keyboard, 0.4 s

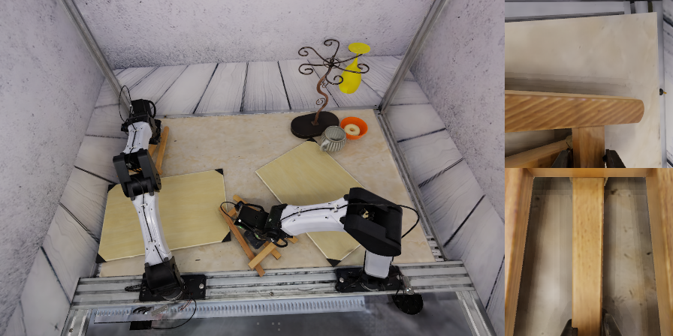R -8 874 314, -23 94 27, 74 -1 67, 19. L -445 856 756, -20 82 53, 13 -52 85, 23. Camera 891, -2 83 55, 100 2 0

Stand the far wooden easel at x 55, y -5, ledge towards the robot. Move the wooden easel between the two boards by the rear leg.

R> d6 r8 w22 q6 x19 L> d18 r15 s1 i3 e1 l1 x23
